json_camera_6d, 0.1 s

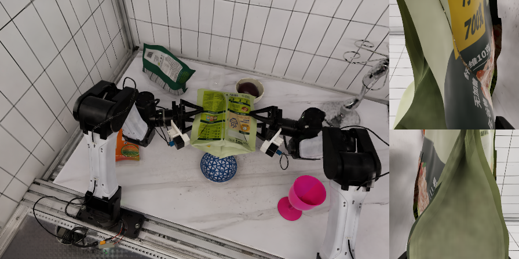R 190 -29 860, -98 -18 8, 3 -55 -83, 71. L 14 -44 865, 100 -6 8, -4 55 83, 68. Camera 808, 1 -55 -84
{"right": {"position": [0.190, -0.029, 0.860], "rotation": [-0.199, 0.815, -0.544, 0.030, -0.550, -0.835], "gripper": 0.071}, "left": {"position": [0.014, -0.044, 0.865], "rotation": [0.093, 0.833, -0.545, -0.036, 0.549, 0.835], "gripper": 0.068}}

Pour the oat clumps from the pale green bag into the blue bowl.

{"right": {"position": [0.191, -0.041, 0.822], "rotation": [-0.176, 0.928, -0.329, 0.004, -0.334, -0.943], "gripper": 0.031}, "left": {"position": [0.011, -0.055, 0.827], "rotation": [0.048, 0.947, -0.319, 0.007, 0.319, 0.948], "gripper": 0.027}}
